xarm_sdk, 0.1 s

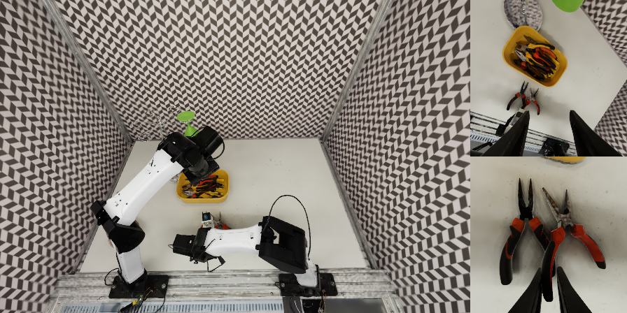R 146 41 31, 43 -5 -90, 14 -98 12, 22. L 312 60 266, 36 -5 -93, 54 -80 25, 57. Camera -106 -51 869, 64 0 -77, -1 -100 -1
right.set_servo_cartesian([146.2, 40.7, 31.5, 172.3, -24.4, 11.1])
right.set_gripper_position(199)
left.set_servo_cartesian([312.4, 60.5, 266.4, 165.0, -15.0, 38.2])
left.set_gripper_position(506)

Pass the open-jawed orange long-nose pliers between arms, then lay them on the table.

right.set_servo_cartesian([142.7, 42.8, 40.0, 172.0, -24.4, 11.1])
right.set_gripper_position(201)
left.set_servo_cartesian([312.3, 60.7, 266.4, 165.0, -15.0, 38.2])
left.set_gripper_position(502)
